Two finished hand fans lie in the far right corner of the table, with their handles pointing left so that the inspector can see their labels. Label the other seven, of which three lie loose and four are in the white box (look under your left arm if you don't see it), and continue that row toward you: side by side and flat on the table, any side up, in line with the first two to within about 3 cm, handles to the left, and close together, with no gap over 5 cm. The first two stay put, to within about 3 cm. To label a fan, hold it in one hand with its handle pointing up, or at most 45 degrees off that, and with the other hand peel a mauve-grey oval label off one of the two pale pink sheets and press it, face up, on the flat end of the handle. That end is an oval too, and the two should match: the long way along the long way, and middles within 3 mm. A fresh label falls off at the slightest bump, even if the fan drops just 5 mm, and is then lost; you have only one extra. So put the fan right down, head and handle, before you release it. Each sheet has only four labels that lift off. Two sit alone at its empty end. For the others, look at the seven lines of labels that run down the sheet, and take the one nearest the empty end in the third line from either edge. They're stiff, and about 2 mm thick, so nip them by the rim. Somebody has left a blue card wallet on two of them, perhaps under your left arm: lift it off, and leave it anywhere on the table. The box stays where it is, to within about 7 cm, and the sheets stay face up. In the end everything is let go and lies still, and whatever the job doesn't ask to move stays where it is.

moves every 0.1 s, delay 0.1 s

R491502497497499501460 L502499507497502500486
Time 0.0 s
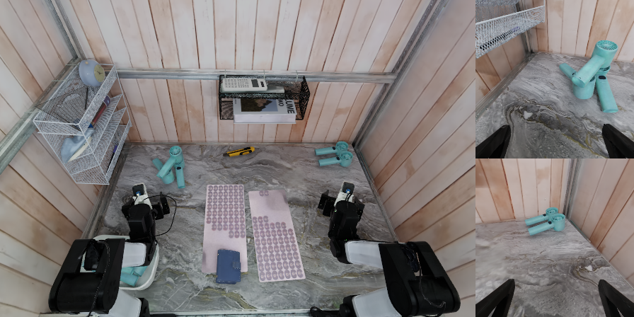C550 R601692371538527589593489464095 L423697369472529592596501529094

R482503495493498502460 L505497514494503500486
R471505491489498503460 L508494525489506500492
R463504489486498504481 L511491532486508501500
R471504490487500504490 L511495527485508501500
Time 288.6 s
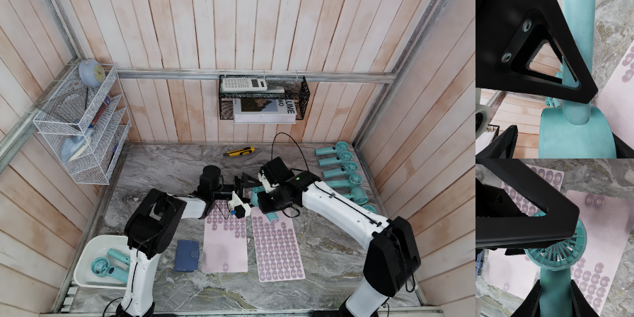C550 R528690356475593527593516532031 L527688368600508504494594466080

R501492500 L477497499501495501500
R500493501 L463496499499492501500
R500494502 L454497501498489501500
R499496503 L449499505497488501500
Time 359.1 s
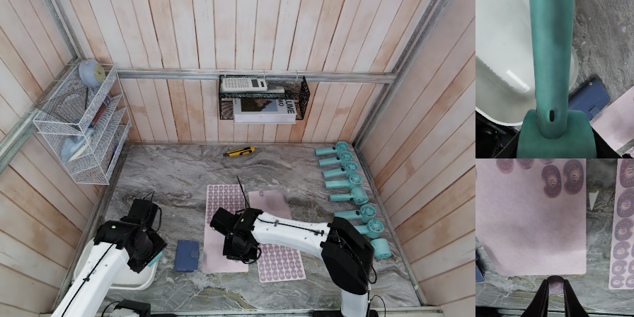C550 R506711320490599500599510489019 L441694316495598519568489573053

R509465511499511513500 L524496524520515509490
R510465511499511513500 L524496525521515508490
R512466509499511513500 L525495527522515508490
R512466509499511513500 L526495528523515507490
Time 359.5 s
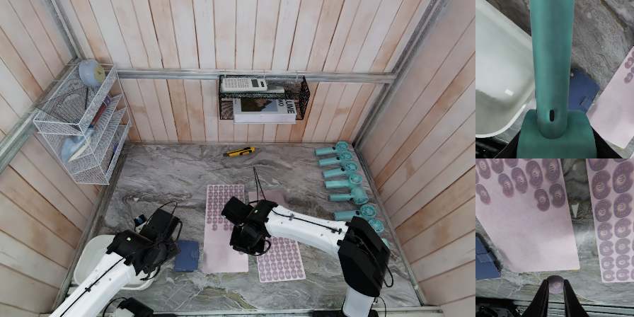C550 R511705324481598500596518477019 L451695318494594535584486552053

R512466509499511513500 L528493528523516507490
R512467509499511513500 L529492529524516506490
R513467508499511512500 L530491529524517506490
R513467508499511512500 L532492529524517506490
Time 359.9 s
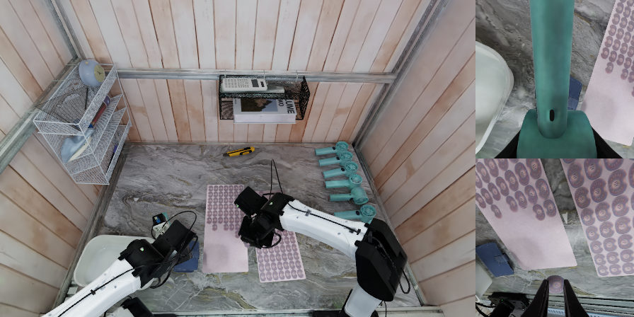C550 R516699328474597501591525467019 L460697321498587549594485531053

R513467507499510512500 L533491529525518506490
R513468507499510512500 L535491529525518505490
R514468507499510512500 L535489529525518505490
R513468507499510512500 L537488529525518504490
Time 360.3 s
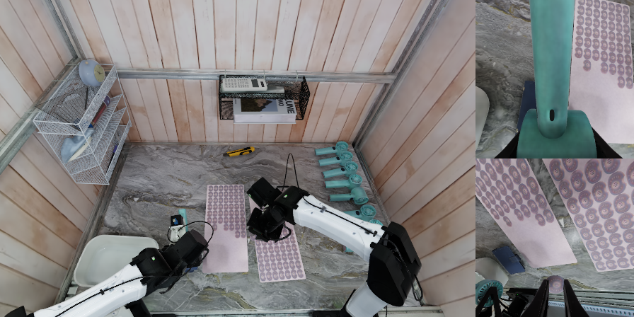C550 R520695332468595502586529458019 L468699324503580560599488511053

R514467506499510512500 L539486529525519504490
R513467506499510512500 L540486528525520503490
R513466506499510512500 L541485527526520503490
R513466507500510513500 L542484527526520502490
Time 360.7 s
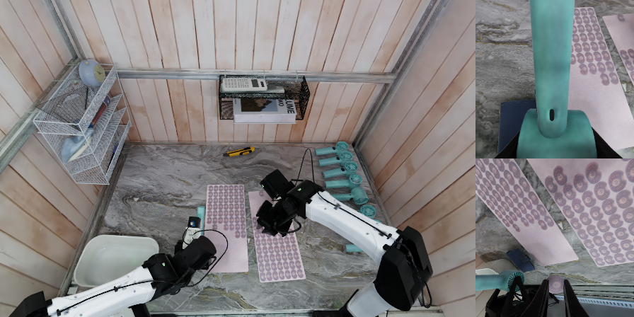C550 R525690335463593502579533449019 L477701327512571569599495487053

R512464507500510513500 L544482526526520501490
R512463508501510513500 L545480526526520500490
R511462508501509513500 L546479525526521499490
R510461509502509513500 L548479523526522499490
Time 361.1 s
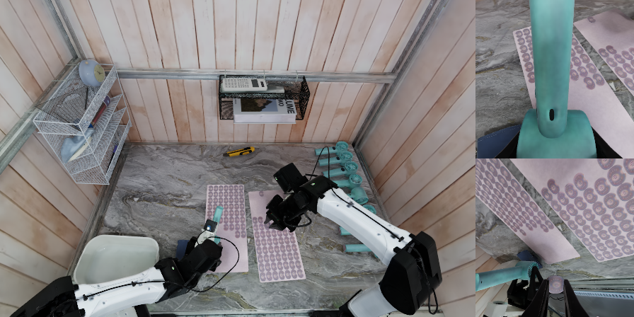C550 R530686337458591503571535439019 L486704331522562575594507466053

R510459510503509514500 L549479521525523498490
R509460508503509514500 L550479520525524497490
R508461508502509513500 L551478520525524496490
R505464506502507512500 L550479519525524495490
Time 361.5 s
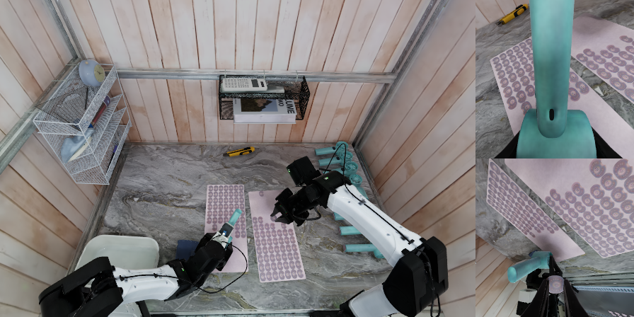C550 R535681341452588506562538432019 L496708335535554577583520448053

R501467504501506511500 L546478518524522494490
R500472502502504510500 L538474517521518492490
R495477499501502508500 L534470515520515491490
R493481498501500507500 L532469515519513491490
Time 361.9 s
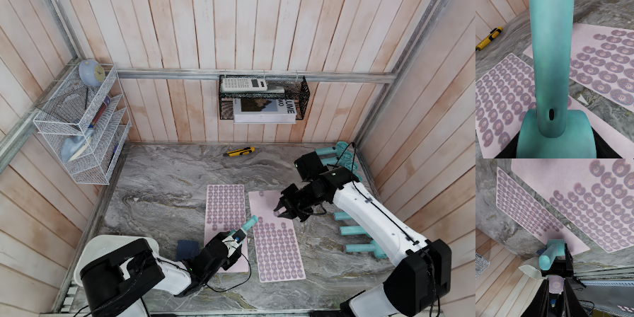C550 R537678343449586506557539427019 L505712336549548573569531434053

R491483498501499506500 L530471514517511491490
R492485499502499506500 L525471514515508491490
R492488499501499505500 L523470514514507490490
R490489498501498505500 L521470514513506490490
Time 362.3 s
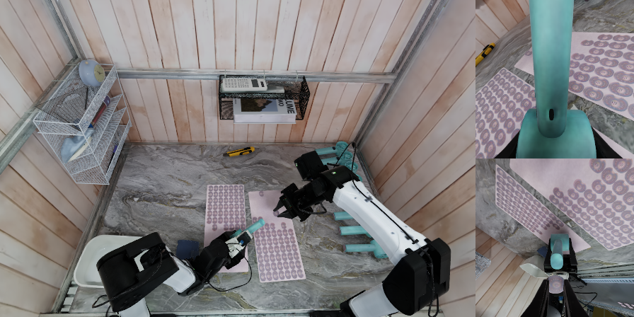C550 R536677343448585505556539427019 L509713337555544571562536430053

R488490497501498504500 L521473514512506490490
R487490497501497505500 L518473512511504490490
R488489497502498505500 L516473511510503490490
R491487499502499505500 L514472511509502490490
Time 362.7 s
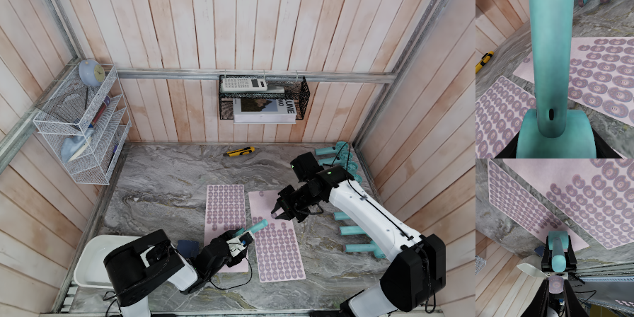C550 R534679342448586501558536427019 L511713338558541570558539429053

R492485500503499505500 L513473511509501490490
R493485501503500505500 L512473511508501490490
R493485501503500505500 L512474511508501490490
R494484500503500505500 L511475510508500491490
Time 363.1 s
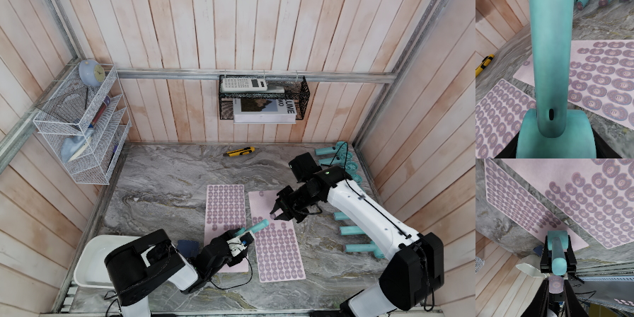C550 R534680341448586501559536427019 L512712339559540570558539429053

R494484501504500505500 L509479507506500492490
R495485501503500505500 L505484504505500494490
R496488500503500504500 L503489502503500496490
R497489500503500503500 L502493501502500497490
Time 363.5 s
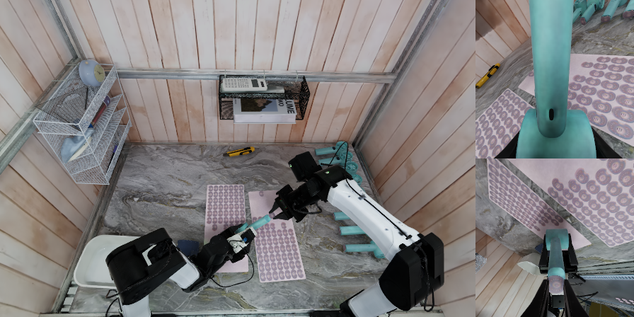C550 R533678341447584501558537427019 L514707341562533572560539430053

R499492500503500502500 L501497500
R500495500
L500502499
L499503499
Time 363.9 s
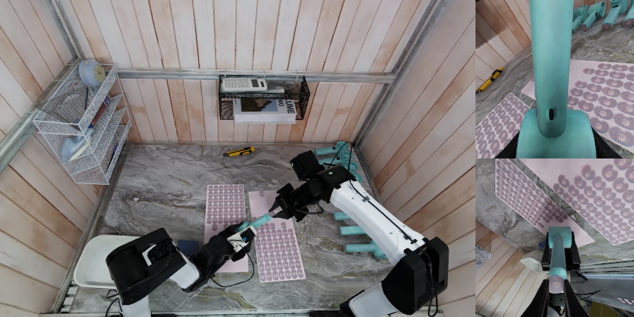C550 R532675341444583503557541428019 L515705341562530572561539431053

L499503499
L499502499
L499502499
L499502499
L499502499
L499502499
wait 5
L499502499
R499504499499499499500
R498506497498498499500
R497509496497498498500
R496509496497498498500
R497509497497498498500
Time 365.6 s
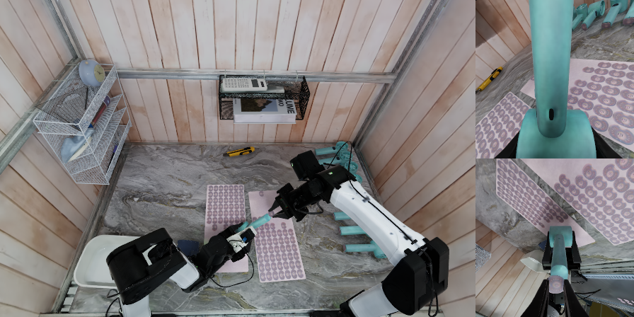C550 R532675341444583503557541429019 L515706341562530572561539431053

R498509498497499498500
R499509499497499499500
R499508499
R499508498
